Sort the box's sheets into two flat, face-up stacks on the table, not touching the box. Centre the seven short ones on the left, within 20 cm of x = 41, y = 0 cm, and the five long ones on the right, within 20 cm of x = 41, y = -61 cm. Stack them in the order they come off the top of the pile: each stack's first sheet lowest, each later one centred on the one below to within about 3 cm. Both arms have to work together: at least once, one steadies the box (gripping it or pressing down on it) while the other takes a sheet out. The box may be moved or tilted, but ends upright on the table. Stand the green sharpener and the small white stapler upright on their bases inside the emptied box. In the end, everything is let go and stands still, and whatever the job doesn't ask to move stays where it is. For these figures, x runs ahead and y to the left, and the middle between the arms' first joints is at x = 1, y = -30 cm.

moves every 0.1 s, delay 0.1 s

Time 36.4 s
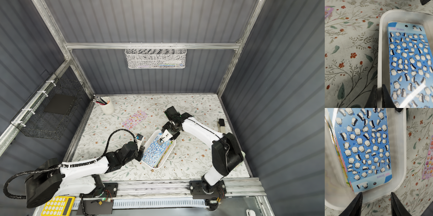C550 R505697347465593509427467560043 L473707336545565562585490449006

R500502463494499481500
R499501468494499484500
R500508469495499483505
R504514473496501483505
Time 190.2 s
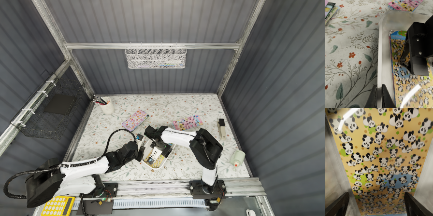C550 R500717333500600505419497558083 L473707335545565561585489448006

hold
hold
hold
hold
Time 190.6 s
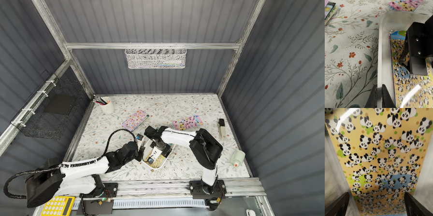C550 R500717333499600506419496559083 L473707335545565561585489449006

R499498502502501503500
R498496503504503505500
R497495505504506506500
R498493506503508506500
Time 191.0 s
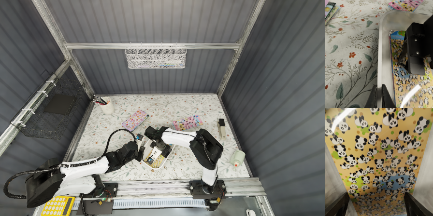C550 R499717334496600509421491560083 L473707335545565561585489449006

R502495502501510505471
R504497499501511504471
R503495499501509504484
R496494504501506504492
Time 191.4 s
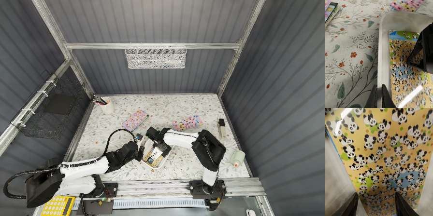C550 R501718333495599509426490567053 L473707336544565562586490450006

R493495506501503503493
R492495506501502503500
R489494508501501503500
R487495509501501503500
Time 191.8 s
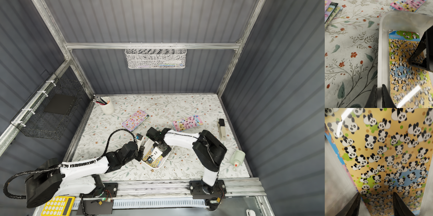C550 R501718333495599509428490568049 L472707336544565562586490450006

R487495510501500503500
R489496508
R491496506
R492495506
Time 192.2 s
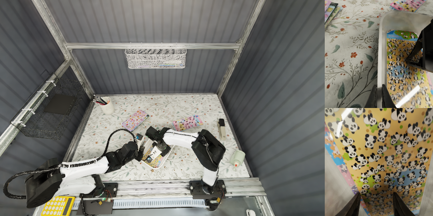C550 R500717334495599509428490569049 L473707336544565562586490449006

R492495506
R492495506
R493496505
R494498504 L501501499
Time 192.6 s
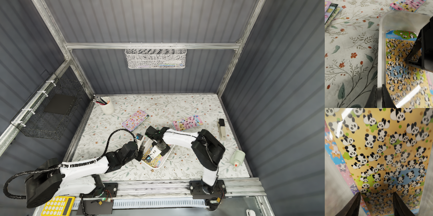C550 R499717334495599509428490569049 L473707336544565562586490449006

R494498504 L501501499
R495498503 L501501499
R496499502 L501501499
R496499502 L501501498
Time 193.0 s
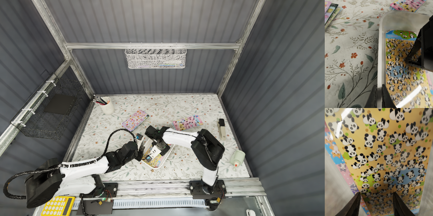C550 R499717334495599509428490569049 L472707336544565562586490449006

R496499502 L501501498
R496499502
R496499502
R496499502
R496499502
R497499502
R497499502
R497499502
R497499502
R497499501
R497499501
R497499501
R498499501
R498499501
R498499501
R498499501
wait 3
R499497501500500503500
R498494501499500506500
R498491500496499510493
R498489499494498513493
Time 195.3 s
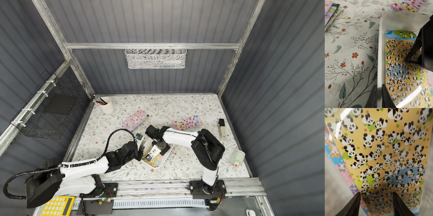C550 R499716335491599506429489570044 L472707336543565563587490451006

R498487498491496516493 L502501499
R497486497490495517500 L502501498
R496486497489493518494 L503501498
R495486496489491518495 L503501497
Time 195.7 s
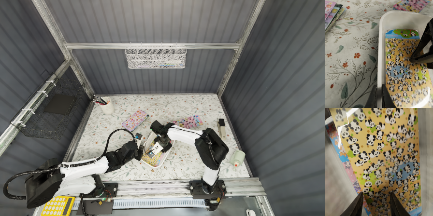C550 R499714336476597494430487570038 L471707337542564564587490452006

R494486496495489517495 L503501497
R493485496501488517500 L503501497
R492485496506488516500 L503501497
R492484497508488517500 L503501497
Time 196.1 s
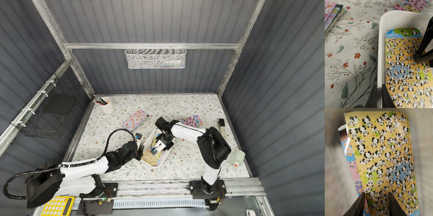C550 R499712335466593489427481565035 L471707337542564564587490452006

R492486498510490516500 L503501497
R492488500511491515500 L503501497
R492488500512491515495 L503501497
R492488502513492514495 L503501497
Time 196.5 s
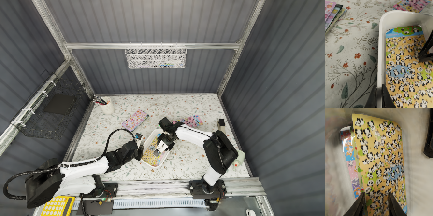C550 R498709335456589494425467557033 L471707337542564564587490452006

R490486507516495516494 L503501497
R488484512519498518500 L503501497
R487486515519500519494 L502501498
R495496508515502513500 L493498507502494501494
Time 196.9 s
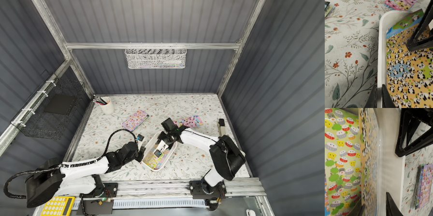C550 R492703340438578510433441545026 L475707333549566557582488443006

R504507499507502506482 L489498511502491501494
R510512494502502501484 L489498511502491501494
R514513490498502498482 L490498510502491501494
R511511491499501498489 L496498505502496501494
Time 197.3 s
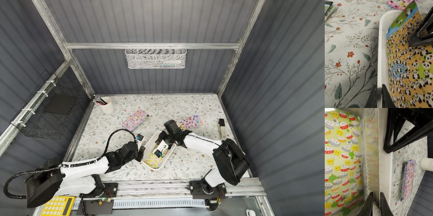C550 R493703342434573517438434542007 L472707335545566561585490449006

R511497489499500498494 L499498503
R509479489 L502498501
R515465486499500501500 L502498501
R519456485499500502500 L502498501
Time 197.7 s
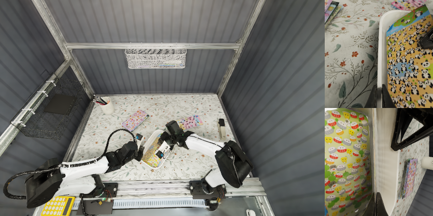C550 R495696341432570520439430538002 L472707336544565562586490450006

R522461483497500502499 L501498501
R525472481496500501499
R518483484496500500499
R514499483493499497499
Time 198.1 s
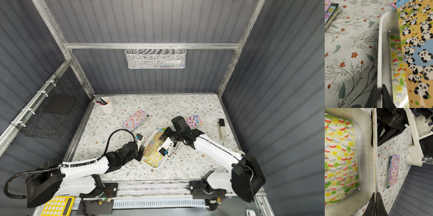C550 R500684341428565525444425536002 L472707336544565562586490450006

R509507484492498496499
R507509484492498496499
R507510484492499497499
R506510484492499497498
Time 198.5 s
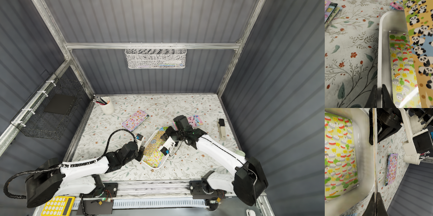C550 R500683341428566524444425535002 L473707336544565562586490449006

R507510485492499497498
R506509487493499497498
R505508490494500497498
R504507494496500498498
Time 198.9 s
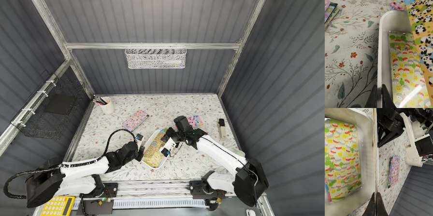C550 R501684337428567519442428538002 L473707336544565562586490449006

R504506498498501498498
R503505501
R503504502
R502504502
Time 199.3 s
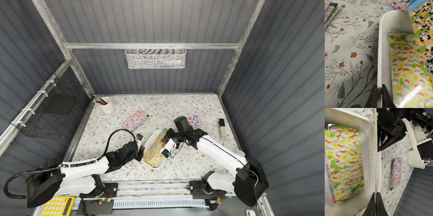C550 R501685336429568517442429539002 L473707336544565562586490449006

R502504502
R502504502
R502503502
R501502502
R500501502
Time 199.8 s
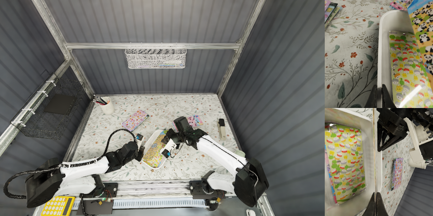C550 R501685336429568518441429540002 L473707336544565562586490449006

hold
hold
hold
hold
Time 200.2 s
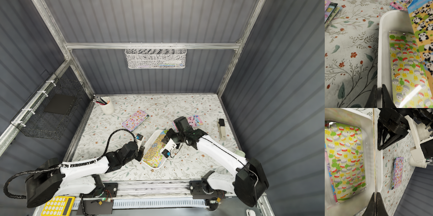C550 R502685337430569518441429540002 L473707336544565562586490449006

R511500510501504501498
R523501520503508502498
R524500520503508502498
R525496520505508503498
R525493521506507504498
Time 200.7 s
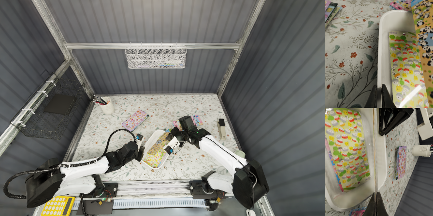C550 R510687343433569527446430546002 L473707336544565562586490449006

R529494524507508505498
R531495527507508505498
R529495526508507505498
R527494526508506505498
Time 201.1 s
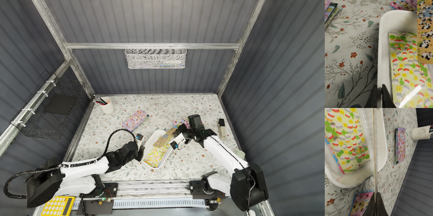C550 R522688352436566540456426551002 L473707336544565562586490449006

R527497526508506505498
R527502527508506505498
R527506527507506505498
R526509527507506504498
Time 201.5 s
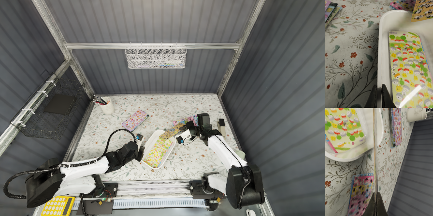C550 R535690362441561553466422553002 L473707336544565562586490449006

R526507528508506504498
R526508529509507504498
R518504522508504503498
R519504523508504504498
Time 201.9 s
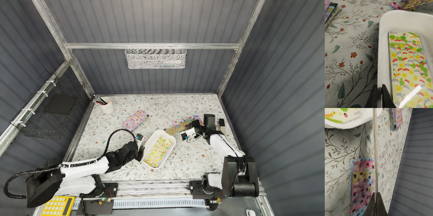C550 R543695368446558560473420553002 L473707336544565562586490449006

R521503526508505504498
R528507529507508505498
R518505521506505504498
R516505522507505504498
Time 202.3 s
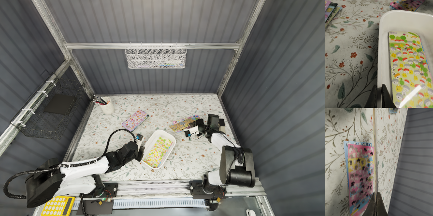C550 R552699376451555568480417552002 L473707336544565562586490449006

R518507525507505504498
R519510525506506504498
R515516525505505503498
R506518526506502502498
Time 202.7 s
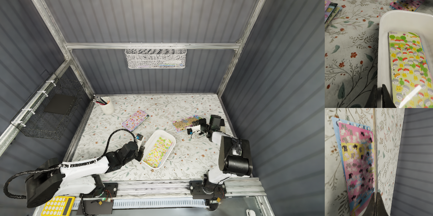C550 R558705382454551573486415551002 L473707336544565562586490449006

R501522525505501501498
R498522524505500501498
R498505520506500500514
R497498513503500500513
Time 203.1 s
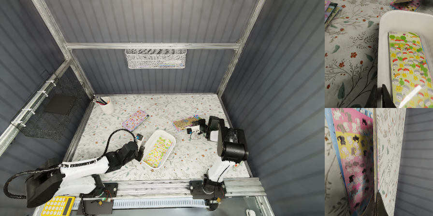C550 R559712387455549575487413548009 L473707336544565562586490449006

R499495500501500501517
R501493493502500500508
R504491484502499500509
R505490476502499500505
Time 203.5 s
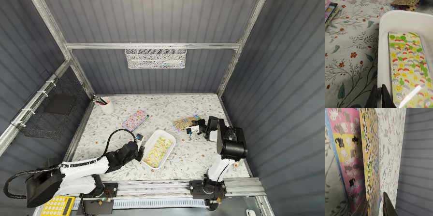C550 R559712385455549575488414550023 L473707336544565562586490449006

R505474478503498500505
R501462480502497499500
R490457479499494497505
R482463474494492494500
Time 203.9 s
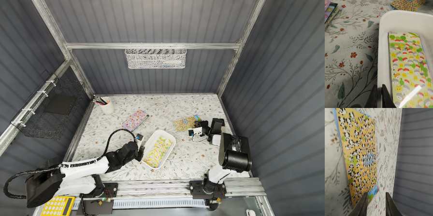C550 R561700378457547577487412546029 L473707336544565562586490449006

R472479470488490491505
R465491468484489488500
R469502471483491489500
R472505470483492487500
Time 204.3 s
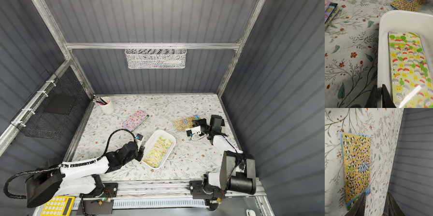C550 R551694371454557568476418552033 L473707336544565562586490449006

R473503470483492486500
R476499474487493487500
R476495474488493486505
R476496472487493485505
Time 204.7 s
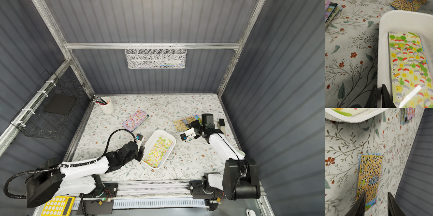C550 R542695364456571555462430560035 L473707336544565562586490449006

R478495476488494487500
R478494475488494487500
R477496472486495486500
R480497475487496487500
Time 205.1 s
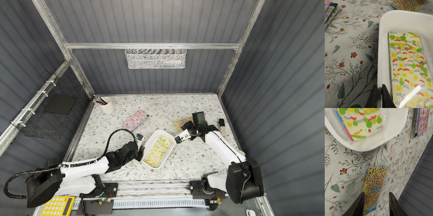C550 R532692357460581543448441562037 L473707336544565562586490449006

R478502474486496486510
R479506473484496485510
R481506477487496487505
R480507477486496486511
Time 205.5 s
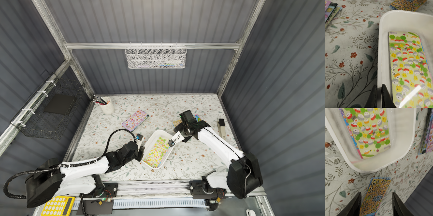C550 R522693349469591529436458564049 L473707336544565562586490449006

R479510476486496485511
R481508479488496487507
R480510477487496486512
R479510476486496485512
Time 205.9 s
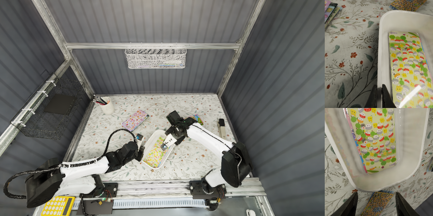C550 R513696343479596516428473564065 L473707336544565562586490449006

R481508479488496487506
R480511477488495486511
R481512474487495485511
R483509478489495487507
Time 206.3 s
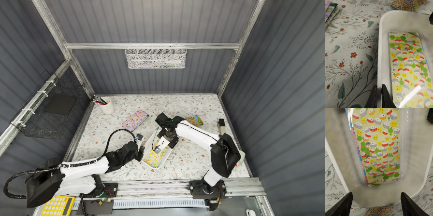C550 R505699339488599507422486562078 L473707336544565562586490449006

R488519481492496488505
R496525484496498490505
R497523488498498492500
R499525491500499494500
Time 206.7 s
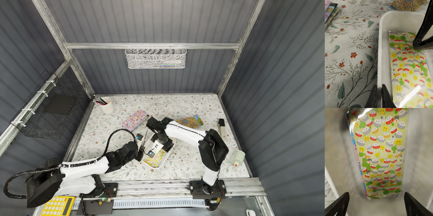C550 R500705334495600502420495559083 L473707336544565562586490449006

R502525495501500495500
R503524497502500496500
R502522497502499496500
R500518498502499497500
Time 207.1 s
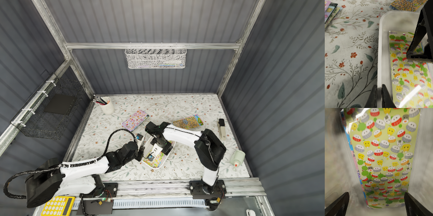C550 R501711334498600504420495560083 L473707336544565562586490449006

R500514498501498497500
R501512497500498497500
R501511496499498497500
R501512496499498497500
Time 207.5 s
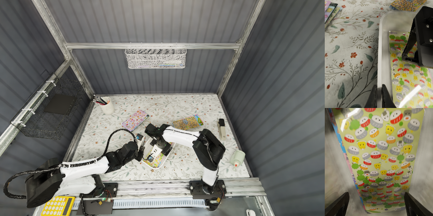C550 R500714335497600507420493560083 L473707336544565562586490449006

R501513496498498496500
R502513495498498496500
R502512495498498496500
R503509494498498496500
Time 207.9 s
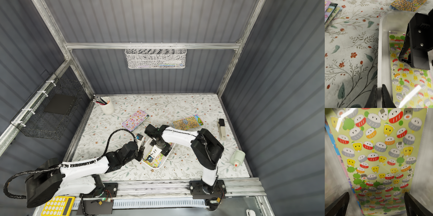C550 R499715335497600508420493560083 L473707336544565562586490449006

R503508494498498496500
R504507494497499496500
R504507493497499496500
R505507493497498496500
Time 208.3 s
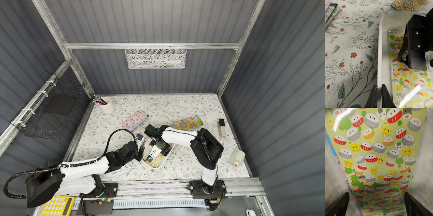C550 R499716335497600508420492560083 L473707336544565562586490449006

R504506493497498496500
R504505494498498496500
R504503495498498497500
R504501497
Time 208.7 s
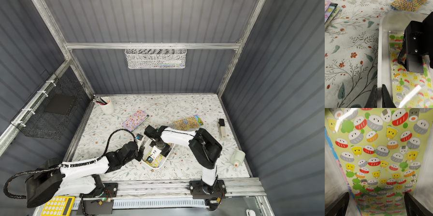C550 R499717334499600506420495559083 L473707336544565562586490449006

R503500498
R502500499
R502500499
R502500499
R502500499
R502500499
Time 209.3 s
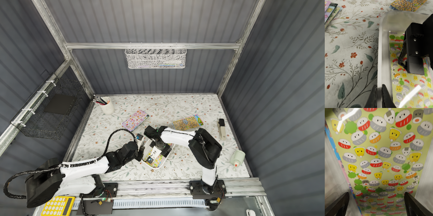C550 R499717334499600506419496559083 L473707336544565562586490449006

R502500499
R502500499
R502500499
R502500499
R502500499
R501499500501502502500
R499497502503503505500
R498497504504507506500
R497494506504510508500
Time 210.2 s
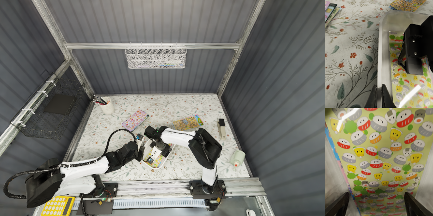C550 R500718334498600507419494559083 L473707335545565561585490448006

R499494505503512507474
R501496502502513506474
R499495503502512506485
R491495508503509507490
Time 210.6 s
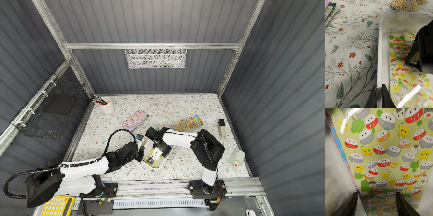C550 R502718332498600507424494565056 L473707335545565561585490449006

R488495509503506507490
R486495511503505506494
R485495512503504506500
R485495512503504506500
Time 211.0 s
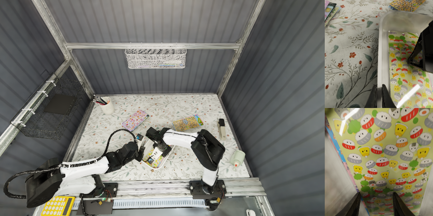C550 R502718333498600507426494567048 L473707335545565561585490449006

R485495512503503506500
R486495511503503506500
R486495511503503506500
R486495511504503506500
R486495511504503506500
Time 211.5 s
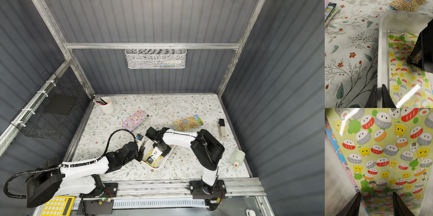C550 R501718333498600507426493567048 L473707335545565562585490449006

R487495510503503506500
R489496508503502505500
R493497505502501504500
R495498503501501503500
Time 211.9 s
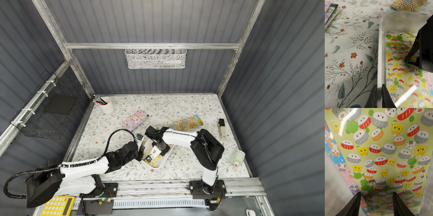C550 R499717334496600509428491569048 L473707336544565562586490449006

R496499503 L501501499
R496499502 L501501498
R496499502 L501501498
R496499501 L502502498
R497499501 L502502498
R497499501 L502501498
R497499501 L502501498
R497499501 L501501498
R497499501 L501502498
R497499501 L501501499
R497499501 L501501499
R497499501
R497499501 L501501499
R497499500 L501501499
R497499501
R498499501
